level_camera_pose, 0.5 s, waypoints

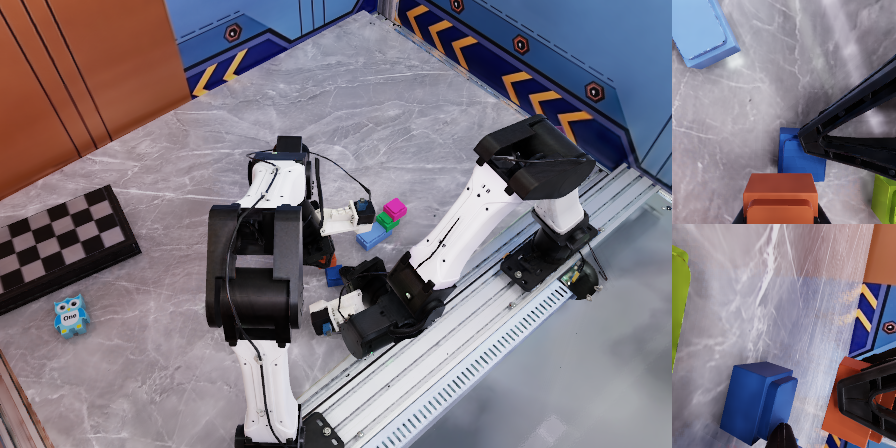R 16 860 502, -52 47 72, -30 -88 36, 0. L -26 831 517, 29 96 4, 25 -3 -97, 29. Camera 892, 0 82 58, 100 0 0
R504715375448547572470412536000 L493708379529596504525497403029

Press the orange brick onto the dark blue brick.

R504715375448547571470412537000 L494708375533594505518499402019
